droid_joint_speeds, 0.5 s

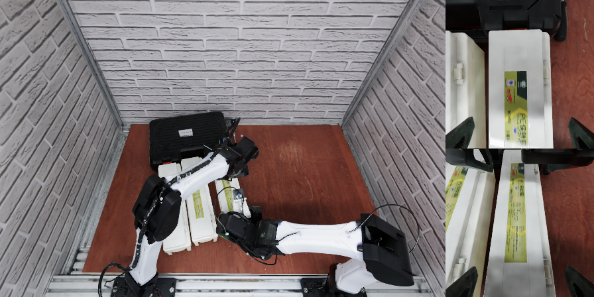R joints 73 91 55 -21 42 47, 220 6 119, 76 17 -63, 22 -98 0, 97. L joints -42 116 99 -54 -22 -50, 381 40 127, 47 8 -88, 19 -98 1, 97. Camera -111 63 885, 62 -1 -78, 0 -100 1

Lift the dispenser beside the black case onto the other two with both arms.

[-0.01, 0.00, 0.00, 0.01, -0.01, -0.01, 0.00, 0.00, -0.01, -0.02, 0.01, 0.00, -0.01, 0.00]
